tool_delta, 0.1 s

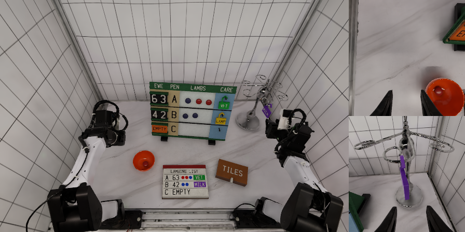R 466 652 515, 4 26 97, 100 2 -5, 43. L -272 710 457, 1 87 50, 100 0 -1, 39. Camera 885, 0 76 65, 100 1 0

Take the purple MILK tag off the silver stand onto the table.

R515496500502504498499 L500500500500500500499
